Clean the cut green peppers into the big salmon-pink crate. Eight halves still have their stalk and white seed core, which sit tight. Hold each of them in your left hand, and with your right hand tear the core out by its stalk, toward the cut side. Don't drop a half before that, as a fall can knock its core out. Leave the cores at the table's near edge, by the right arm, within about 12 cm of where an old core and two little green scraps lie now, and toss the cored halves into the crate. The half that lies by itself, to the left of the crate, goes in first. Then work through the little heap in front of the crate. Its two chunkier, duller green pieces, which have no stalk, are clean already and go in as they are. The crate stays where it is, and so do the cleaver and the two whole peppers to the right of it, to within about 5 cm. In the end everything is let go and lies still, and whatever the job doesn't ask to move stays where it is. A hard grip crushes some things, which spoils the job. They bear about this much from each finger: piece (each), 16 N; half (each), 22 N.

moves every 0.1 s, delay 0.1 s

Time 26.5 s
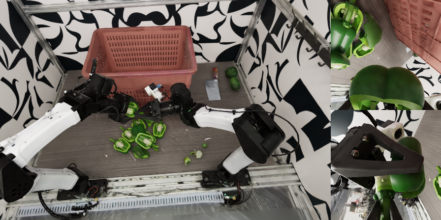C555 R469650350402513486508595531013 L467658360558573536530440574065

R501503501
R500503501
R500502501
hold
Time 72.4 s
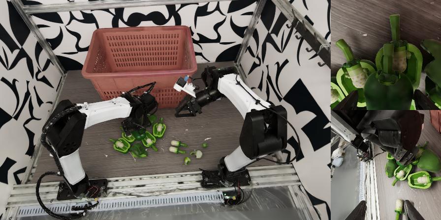C555 R509654354416551480510551586051 L462699359486598516588505547075

L505509501499503497500
L506509502499502497500
L506509502499502497500
L506507501499502497500
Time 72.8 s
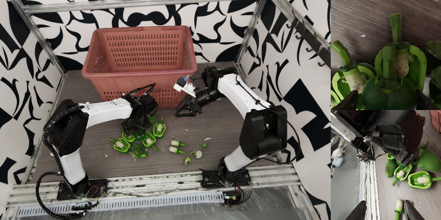C555 R509654354416551480510551586051 L462702360486598516588505547075

L506504500499502497500
L505503500499502497495
L505503499498502497495
L504503499498503498493
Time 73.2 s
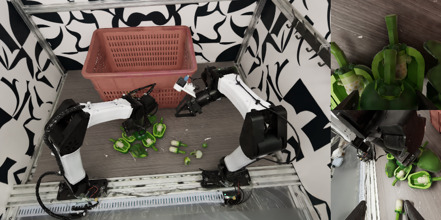C555 R509654354416551480510551586051 L462702360487598517588503547072

L503503498498503498493
L503503498498502499493
L502502497498501499495
L501502497498501499495
